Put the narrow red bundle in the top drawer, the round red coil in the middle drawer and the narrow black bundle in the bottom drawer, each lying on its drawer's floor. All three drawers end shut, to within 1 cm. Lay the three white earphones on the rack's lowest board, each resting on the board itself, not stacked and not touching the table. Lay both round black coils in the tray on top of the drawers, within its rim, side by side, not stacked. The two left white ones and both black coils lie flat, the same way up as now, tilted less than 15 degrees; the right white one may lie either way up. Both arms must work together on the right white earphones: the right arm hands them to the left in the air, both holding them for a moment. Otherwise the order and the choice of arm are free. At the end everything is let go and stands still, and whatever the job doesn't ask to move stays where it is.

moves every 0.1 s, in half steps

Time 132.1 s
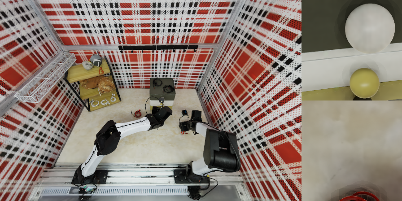C551 R564699342485587547596502527055 L517668365510545589599503488056

R504502519507502495500 L519432471501506496500
R502504517505502497500 L519428471501506496500
R501506515 L519426471503506497500
R502506511 L519432471503506497500
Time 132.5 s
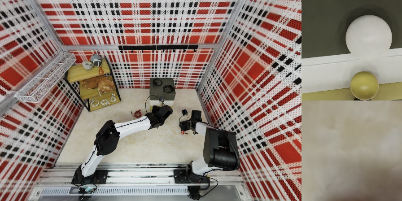C551 R564700344485586549596501527055 L517666365509546588599503488056

R500504508 L519440471503506497500
R499506504 L516444473503506495500
R499504504 L516446473503506495500
R499504504 L518446473503506495500
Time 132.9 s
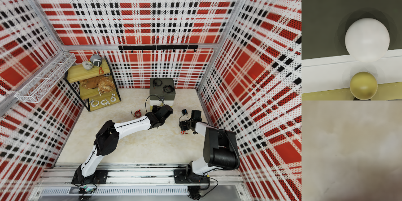C551 R564700344485585550596501527055 L517665364509546588599504488056

R500504502 L518446473503506495500
R500504500 L515450479503506495500
R500504498 L509464488503504497500
R500504498 L503486497
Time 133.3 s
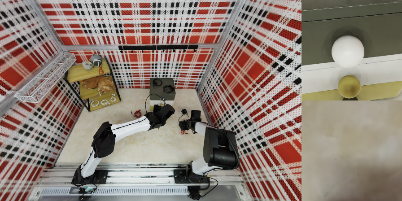C551 R564700345486585551597500526055 L520657361513544589599500485056

R500504498 L500506500
R501504496 L500516502
R501504496 L500516502
R501504496 L500514502
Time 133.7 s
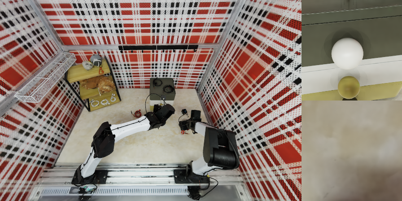C551 R564700345486585551597500526055 L520657360513544589599501485056

R501504496 L500514502
R501504496 L500512502
R501504496 L500512502
R499504496 L500512502
R499504496 L500512502
R499504496 L500512502
R499504496498500500460 L500512502
R499504496498500500460 L500512502
R499504494498500500464 L500512502
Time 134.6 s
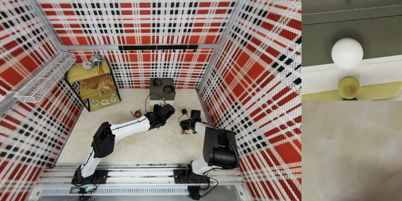C551 R564700345486585551597500526035 L520657360513544589599501485056

R501504496498500500466 L500512502
R501504496498500500466 L500510502
R501504496498500500466 L500508502
R501504496
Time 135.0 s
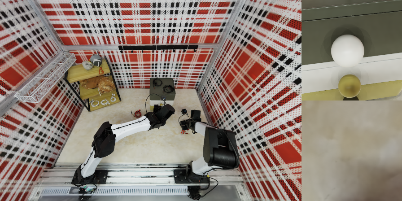C551 R564700345486585551597500526034 L520658361513544589599502485056

R501504496
R501504496
R501504496
R501502496 L502502517
R501502496 L502502537
R501502496 L504498554
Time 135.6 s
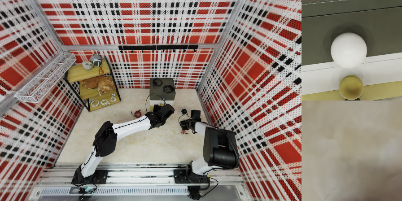C551 R564700345486585551597500526034 L519661364512545588599503485056

R501502496 L506488557
R501502496 L506478544
R501502496 L508478526
R501494496 L510482519
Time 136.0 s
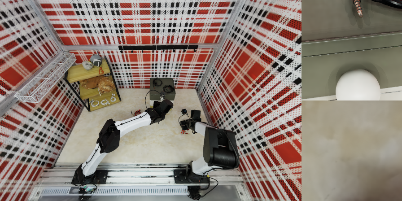C551 R564700345486585551597500526034 L520660371512544589599501486056

R501488496 L509486516
R500482498 L506488518
R500478498 L503488515
R500478500 L503486515
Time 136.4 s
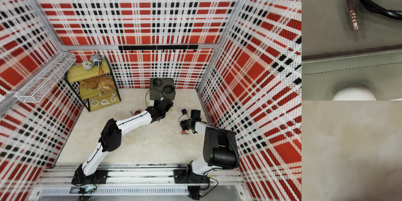C551 R564700345486586549597501526034 L520661374513545589599502485056

R500478502 L505486515
R499478504 L506486518
R499478506 L504488511
R499478506506500501490 L501490506
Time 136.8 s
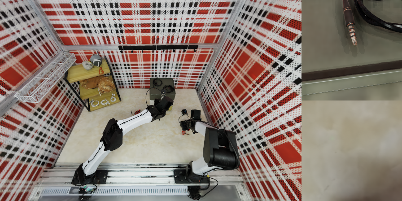C551 R564700343487587547597501526034 L521660376513545589599501485056

R498480508506500501490 L500488502
R499480514508500500490 L502488502
R500482518510500500490 L502488502
R500482520510500500490 L502486502
